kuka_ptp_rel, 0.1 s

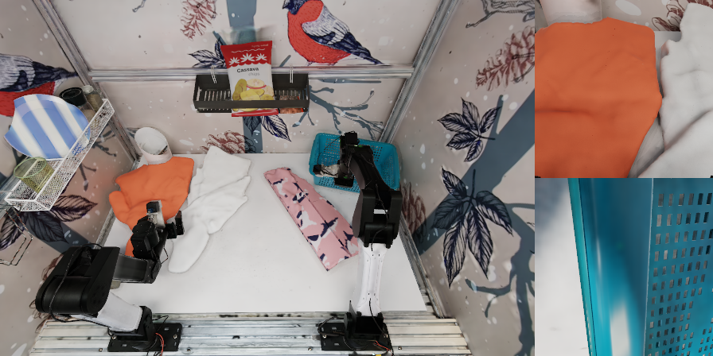R joints -3 130 117 -58 4 -80, 519 -346 86, 31 -9 -95, 92 -24 32, 13. L joints -1 89 14 58 -5 -1, 367 313 86, 95 7 -30, 7 -100 -2, 90. Camera -120 -56 879, 64 0 -77, 0 -100 -1

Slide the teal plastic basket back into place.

R: PTP_REL {A1 0.00, A2 0.04, A3 0.08, A4 -0.49, A5 -0.03, A6 0.01}
R: GRIP(45.1)
